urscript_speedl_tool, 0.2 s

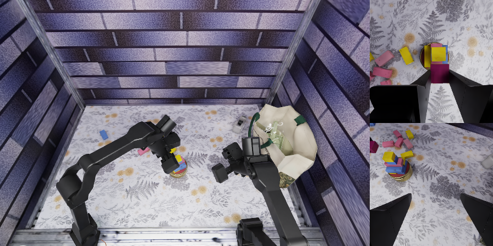R 167 715 379, -33 78 54, 86 2 50, 82. L -66 740 418, 30 94 14, 46 -1 -89, 25. Camera 888, 0 77 64, 100 0 0

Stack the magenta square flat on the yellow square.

speedl(in_tool([0.000, 0.000, 0.000, 0.00, 0.00, 0.00]), a=5) # right
rq_move(13) # right
speedl(in_tool([0.005, 0.005, 0.002, 0.01, -0.01, 0.01]), a=5) # left
rq_move(194) # left
